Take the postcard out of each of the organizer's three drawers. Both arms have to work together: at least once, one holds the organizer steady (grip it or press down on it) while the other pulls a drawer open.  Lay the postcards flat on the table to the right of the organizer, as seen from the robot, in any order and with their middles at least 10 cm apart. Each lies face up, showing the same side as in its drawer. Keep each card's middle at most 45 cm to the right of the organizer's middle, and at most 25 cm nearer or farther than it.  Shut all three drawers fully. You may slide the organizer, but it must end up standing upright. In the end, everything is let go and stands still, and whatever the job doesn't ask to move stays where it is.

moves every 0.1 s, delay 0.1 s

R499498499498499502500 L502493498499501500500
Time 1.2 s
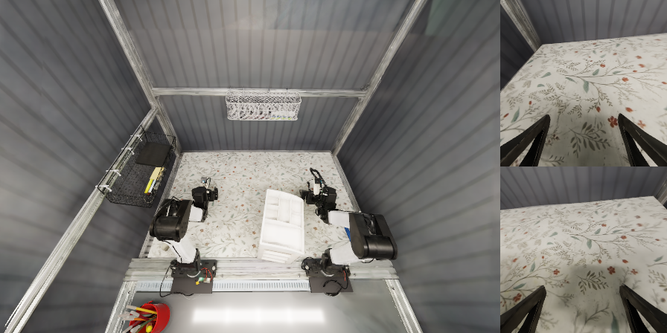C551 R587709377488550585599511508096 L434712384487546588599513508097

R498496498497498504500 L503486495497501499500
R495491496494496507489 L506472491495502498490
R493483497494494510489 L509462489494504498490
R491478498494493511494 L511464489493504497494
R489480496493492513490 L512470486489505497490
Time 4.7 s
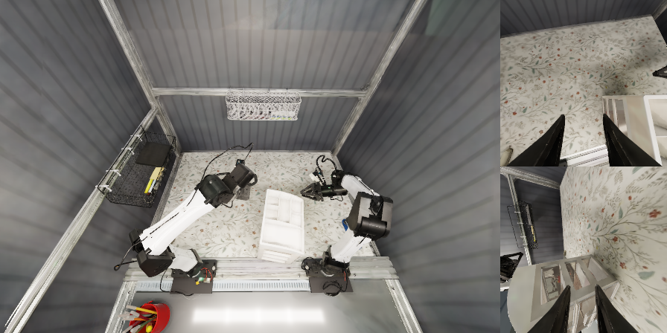C551 R568688358411544514545589503031 L494651345515580557597498477054

R487482490493496513500 L524497485498495504500
R488483492494497512500 L522497487499495504500
R489484493494497510500 L520498488499495504500
R491485495495498509500 L514500489499495505500
R492486497495499509500 L512498490500495504500
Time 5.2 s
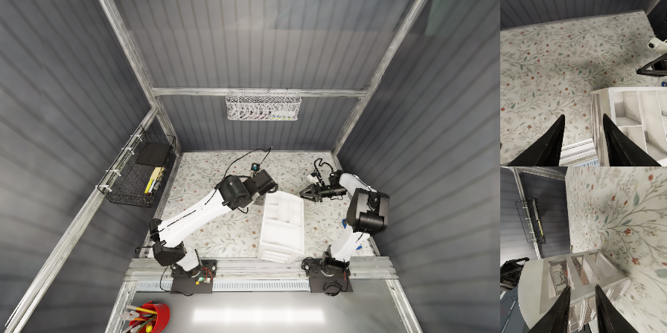C551 R565686356408539507539592501031 L508650339515582555597497478054

R493487496496500508500 L506499493500496505500
R493487497496500507500 L503500495500496505500
R494488498497500507500 L501499497501497505500
R494488499497500506500 L502500497501497505500
R494489499497501506500 L501500496501498505500
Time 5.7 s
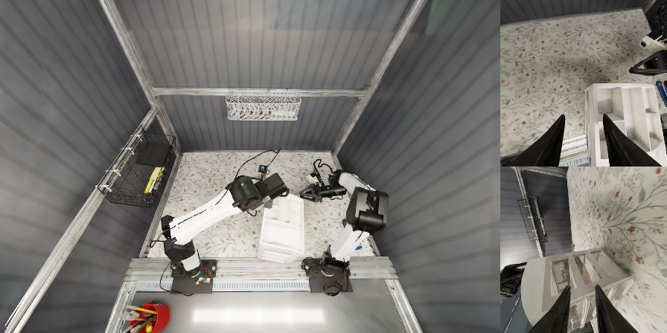C551 R565685355407536506537593500031 L513649336514583554598497479054

R495490499497501505500 L501500497501498504500
R497493499497501504500 L501500498501498505500
R499496499 L501500498501497504500
L501500499502498505500
L497501499502498505500
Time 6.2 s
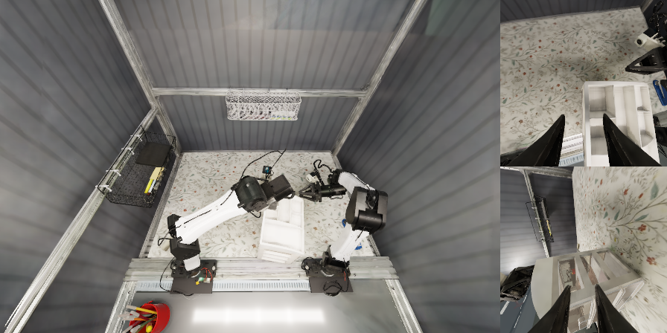C551 R563683355405532506532595497031 L516649334514584553598497479054

L494501501502498505500
L493500502502498505500
L494500502502498504500
L494500502502498504500
L495501502502498504500
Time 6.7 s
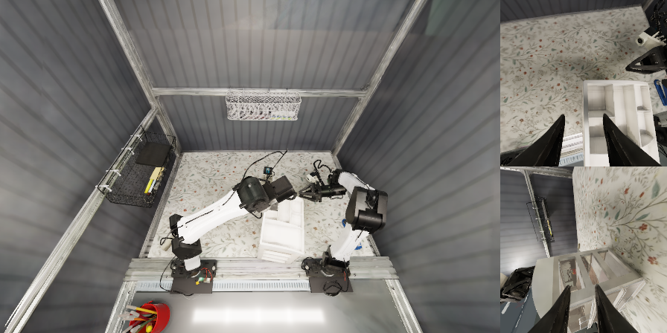C551 R563682355405532506532595497031 L516649334512584554598498480054

L497501501501499503500
hold
hold
hold
hold
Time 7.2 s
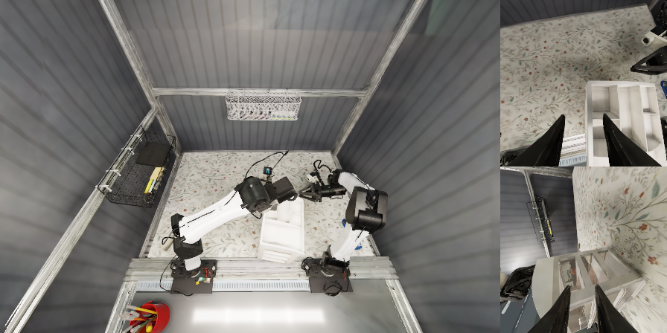C551 R563682355405532506532595497031 L515649334509583555598502481054

hold
L503502504498500500493
L505506508497500500493
L509512516494500501490
L511519521491501502493
L510524519491502501492
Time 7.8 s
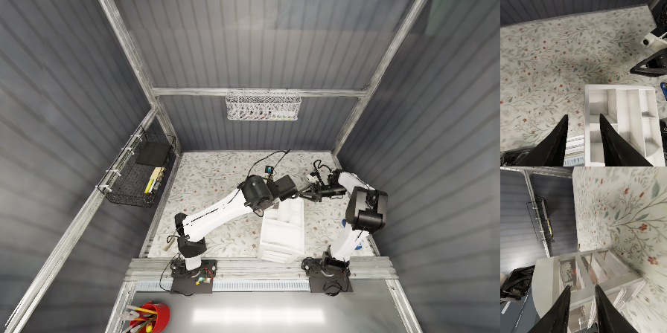C551 R563683355405532506532595497031 L518651338508584553598502482041

L507529511492503501495
L505528503495504500494
L506525502497503498500
L505514503499502495500
L504504503500502493500
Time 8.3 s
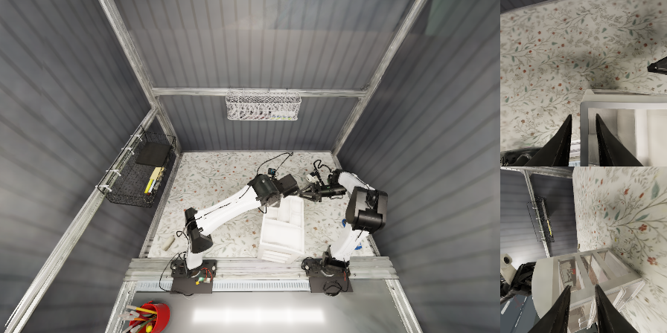C551 R563683355405532506532595497031 L519664341502588547598507481034

L503497503500502493466
L501495502500502494466
L500495501499502495487
L496498501499502499492
L495498500499502500492
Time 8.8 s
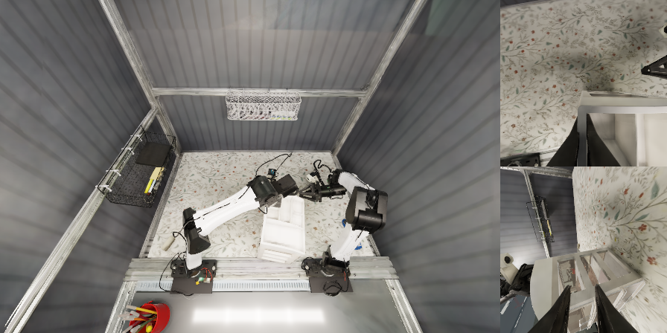C551 R563683355405532506532595497031 L521664342508587548598502481008

L495498500499502500492
L491498501
L488497502
L480496505500500500492
L473495508
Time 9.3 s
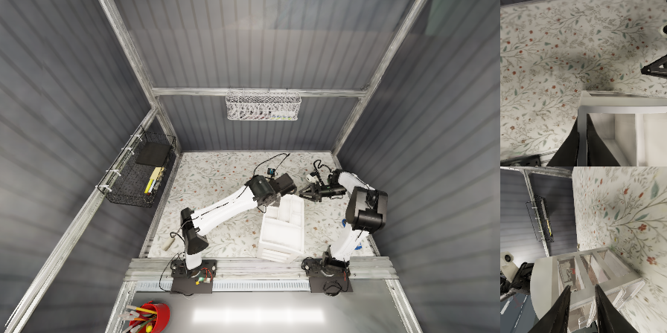C551 R563683355405532506532595497031 L520664343510588547598500479008

L462494511500497501492
L456494514500495501492
R496500498 L455494515501495501492
R493499497 L456494514502495501492
R486499493 L457494514502496501492
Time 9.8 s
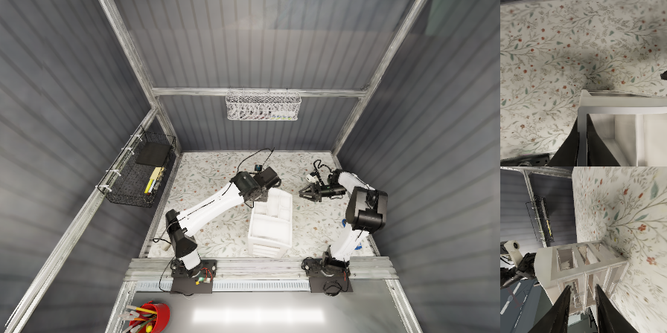C551 R563683355406532506532595497031 L504664348507589546599500485008

R479497489 L458494514502496501492
R471493486 L458494516502497501492
R466489486503501501500 L458494516502497501492
R462488487504502502500 L459494517503497501492
R460488489503503503500 L460494516503496501492
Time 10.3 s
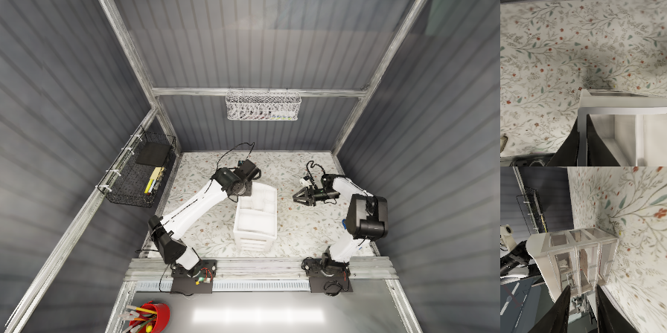C551 R552685348407536502536593496031 L488664353504589545600500491008

R459488491503503503500 L464494515503497501492
R459487493503504504500 L466494515503497501492
R459487494503504504500 L472494514504498501492
R461488496503504503500 L477495512504499501492
R473488503504504503500 L485495510504500501492
